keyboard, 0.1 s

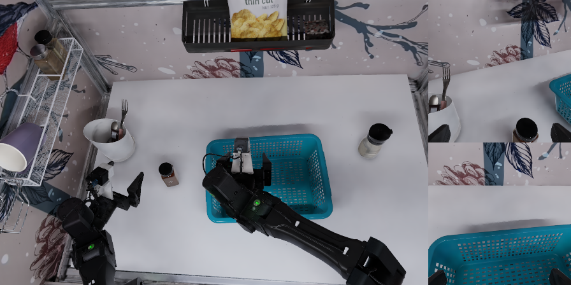R 1 837 370, 12 44 89, 99 -6 -11, 86. L -322 824 337, 36 17 92, 93 4 -37, 86. Camera 1057, -9 89 44, 99 10 0

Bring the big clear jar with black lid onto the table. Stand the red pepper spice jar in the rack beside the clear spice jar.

R> d14 f2 L> d1 f6 s2 e1
